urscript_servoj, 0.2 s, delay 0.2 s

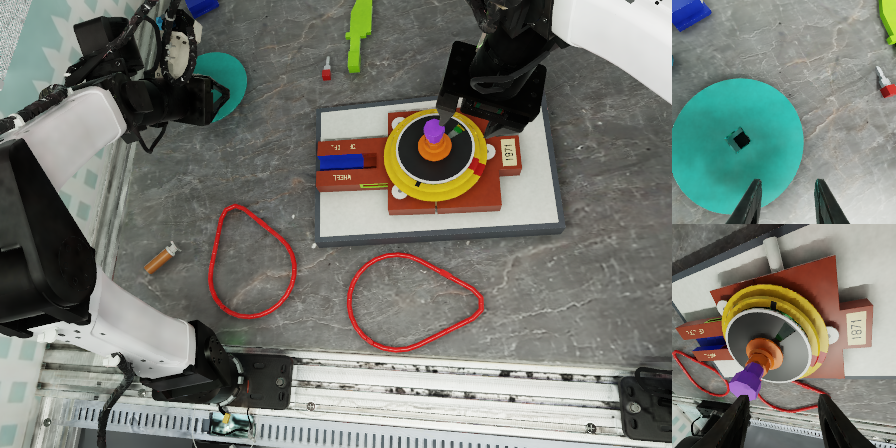R joints 36 116 107 -74 -14 48, 312 -26 154, -4 27 -96, -21 -94 -25, 50. L joints 14 100 59 -16 19 22, 420 358 80, 58 -18 -79, -23 -97 5, 34. Camera -1 3 712, 31 21 -93, 7 -98 -20
servoj([0.6298, 2.0188, 1.8641, -1.2853, -0.2505, 0.8445]) # right
rq_move(116) # right
servoj([0.2421, 1.7396, 1.0363, -0.2809, 0.3328, 0.3780]) # left
rq_move(162) # left

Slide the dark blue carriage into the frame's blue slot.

servoj([0.5830, 1.9525, 1.7833, -1.2181, -0.3254, 0.5593]) # right
rq_move(101) # right
servoj([0.2081, 1.9562, 1.2932, -0.2039, 0.1677, 0.2070]) # left
rq_move(171) # left
